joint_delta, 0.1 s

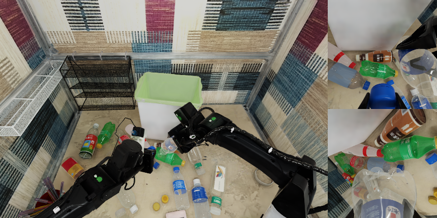R joints 41 99 95 -53 -4 92, 328 -9 212, 34 40 -85, -68 -52 -52, 51. L joints -44 60 51 -24 -9 -25, 268 88 239, 70 -46 -54, -36 -89 28, 29. Camera -64 62 804, 70 -5 -71, -5 -100 1

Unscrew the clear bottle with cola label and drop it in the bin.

R495448486561601503459 L526516504431538560471
